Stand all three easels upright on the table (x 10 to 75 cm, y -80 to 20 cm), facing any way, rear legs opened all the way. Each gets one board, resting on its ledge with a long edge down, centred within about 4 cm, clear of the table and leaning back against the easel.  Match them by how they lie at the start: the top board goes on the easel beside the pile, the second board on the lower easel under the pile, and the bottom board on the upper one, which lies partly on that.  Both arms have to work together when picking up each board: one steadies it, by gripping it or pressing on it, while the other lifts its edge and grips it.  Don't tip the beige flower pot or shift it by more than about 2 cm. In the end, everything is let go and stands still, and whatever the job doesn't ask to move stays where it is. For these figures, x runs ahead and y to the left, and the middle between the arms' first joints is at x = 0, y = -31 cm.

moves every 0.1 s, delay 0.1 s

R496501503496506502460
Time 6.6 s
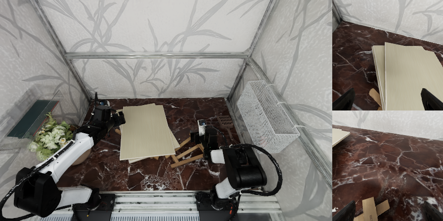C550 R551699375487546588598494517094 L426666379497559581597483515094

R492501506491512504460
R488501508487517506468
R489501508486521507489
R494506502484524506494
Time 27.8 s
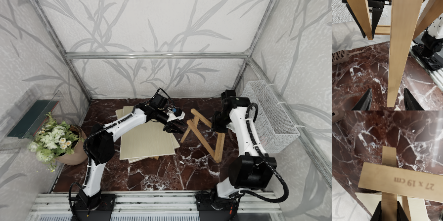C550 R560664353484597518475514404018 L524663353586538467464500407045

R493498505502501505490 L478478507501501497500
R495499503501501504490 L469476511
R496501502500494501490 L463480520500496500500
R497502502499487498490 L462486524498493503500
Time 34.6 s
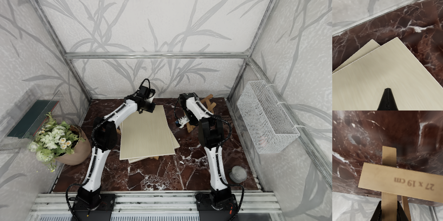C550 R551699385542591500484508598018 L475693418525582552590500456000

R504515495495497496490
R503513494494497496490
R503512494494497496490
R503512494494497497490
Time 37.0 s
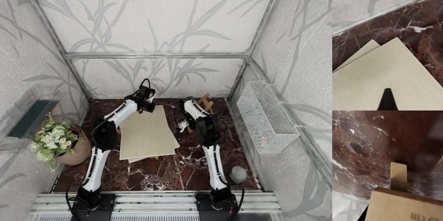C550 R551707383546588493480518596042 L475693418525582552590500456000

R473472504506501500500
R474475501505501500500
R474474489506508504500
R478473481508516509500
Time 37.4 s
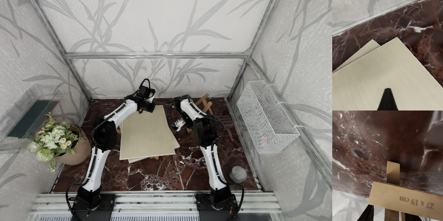C550 R545704384546588496478516596042 L475693418525582552590500456000

R478471476510522513500
R473466473512524517500
R469463476514525519500
R469462481516526519500
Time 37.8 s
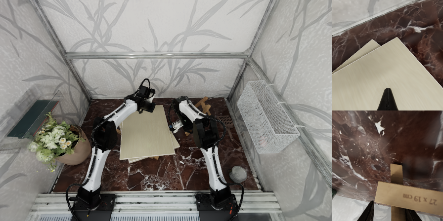C550 R540703375539592489493515599042 L475693418525582552590500456000

R471465484517528519494
R472468484516528519494
R472470486517528519500
R471469488517528519500
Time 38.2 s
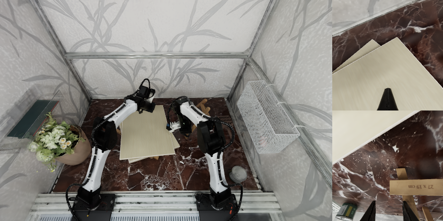C550 R533699366523597488514509599037 L475693418525582552590500456000

R470469490517528520500
R470469491517528520500
R470470492517528520500
R470471493517528521500
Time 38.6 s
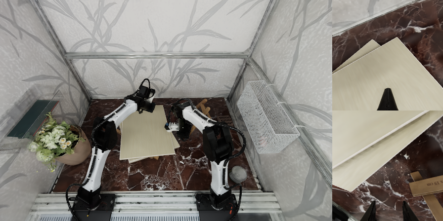C550 R527697357508599491536505593037 L475693418525582552590500456000

R470470494517528521500
R470470495516528522500
R470469496516528522500
R470469496516528523500
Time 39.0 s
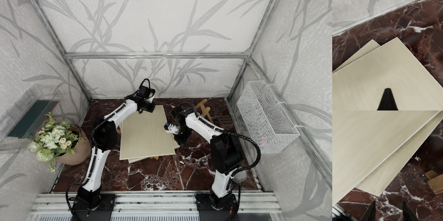C550 R521695350494600498555505583037 L475693418525582552590500456000

R470469497516528523500
R470468498516528524500
R471468500515528524500
R472467500515529525500
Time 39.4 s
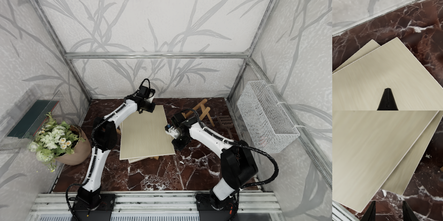C550 R515693342481598508572508569037 L475693418525582552590500456000

R472467501514529525500
R473466501514529526500
R474466502514528526500
R475466503514528527500
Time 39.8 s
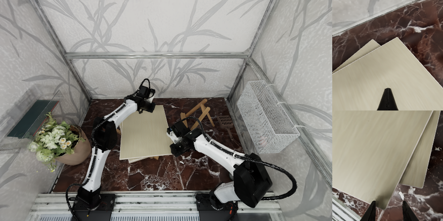C550 R510692335470594519584516553037 L475693418525582552590500456000

R477465505514529527500
R477464507514529528500
R478463508514530529500
R478464506513529530500
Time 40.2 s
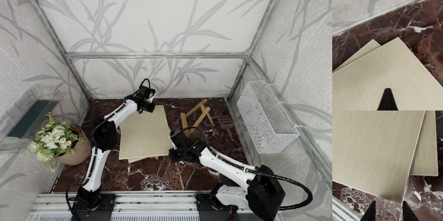C550 R507692330462587532590526535037 L475693418525582552590500456000

R480464506512528531500
R481462509513529532500
R483461511513530532500
R483461512513530533500
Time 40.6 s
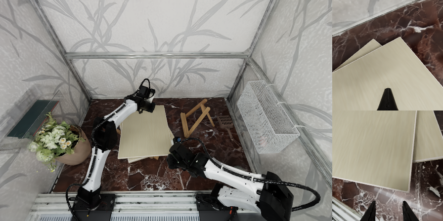C550 R503693325457579543590539519037 L475693418525582552590500456000

R485462513512530534500
R487462514512531535500
R488462514512531536500
R488461514512531537500
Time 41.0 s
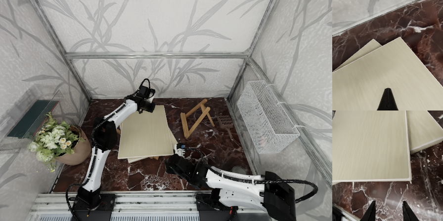C550 R501695322455570556586552504037 L475693418525582552590500456000

R490462515511531538500
R491464516510530539500
R494467516510530539500 L500511500
R494467515510529539500 L499520500
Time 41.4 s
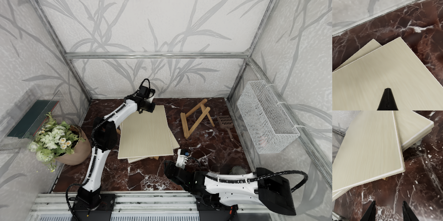C550 R501697321458556571573568490037 L475694418525582552590500456000

R494463514509524534500 L500519501
R494462514508522534500 L501517503
R495463514508521533500 L503513506503500499500
R497470511507520531500 L502516505
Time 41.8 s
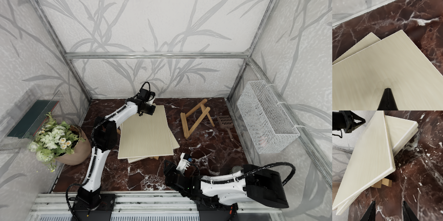C550 R500697322461547579560578484037 L474699417525583551590500456000

R497470510506516527500 L501513504
R497469510506517529500 L501511505
R497470510506518529500 L502511505
R498475509506517528500 L502513504
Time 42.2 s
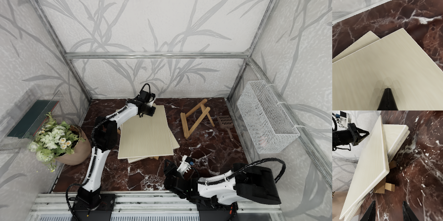C550 R501697323465540585549585480037 L474702417525582552590500456000

R499475508506516527500 L501516503
R499473508506516527500 L501517503
R498472508506515527500 L501519502
R498472507505512524500 L501518502
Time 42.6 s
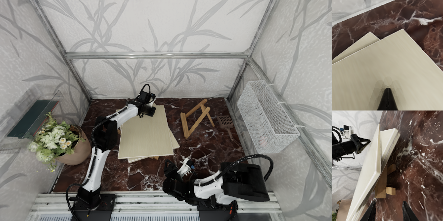C550 R501699324470534589539590478037 L475703417526581553590500456000

R497472507505510521500 L501517501
R497472506504508518500 L500515502
R496474505504507516500 L500516501
R496475504504506515500 L500516501
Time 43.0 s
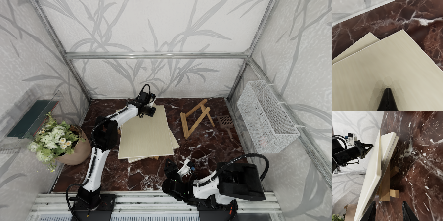C550 R502698325472531591531592478037 L475703418526581553590500456000

R496476504504505514500 L500516501
R496478504503504513500 L500516500
R496482503502503510500 L500516500
R496488502501502506500 L499514499
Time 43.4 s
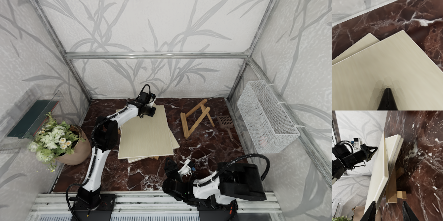C550 R502694325473526593523595480037 L475704418526580553590500456000

R497494501500501503500 L499509499
L499508497
L499508497
R500502499 L498508497
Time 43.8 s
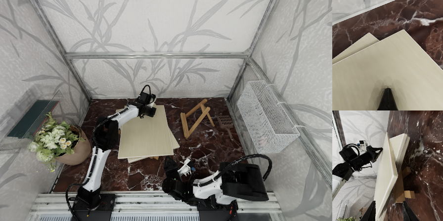C550 R501691326474524593517597480037 L475705419526580554590500456000

R500502499 L498507497
R500502500 L498507497
L499507496
L498507497
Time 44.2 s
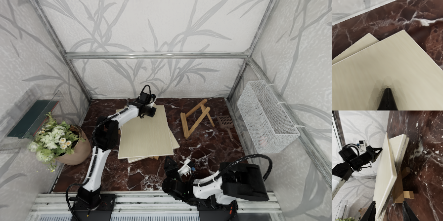C550 R501692326474524593518596480037 L475705419526580554590500456000

L498507497
L498507497
L499506497
L498506497
L499506497
L499506497
L499505497
L499505497
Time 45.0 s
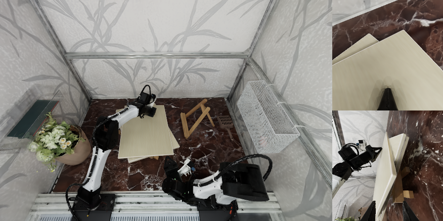C550 R501692326473525593518596480037 L475705419527580554590500456000

L499505497
L499505497
L499505497
L498505497
L498505497
L498505497
L499504497
L499504497
L499504497
R515500500502501493507 L498504498
R530500501503502486507 L498504498
R531501501503502486505 L499504497
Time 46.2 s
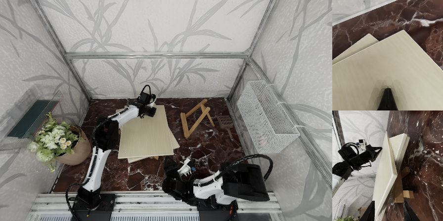C550 R501691326473525593520596480041 L475705419527580554590500456000

R536504509503504480500 L499504497
R539506516502506475500 L499504497
R539503527502505472500 L498504498
R534502531501502471500 L499504498
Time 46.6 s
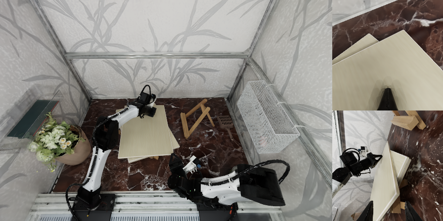C550 R511688329481525595530593482043 L475705419527580554590500456000

R522506524500499475500 L499504498
R515507524499495476500 L499504497
R513504526500493478500 L499504497
R511502524500494483500 L498504497
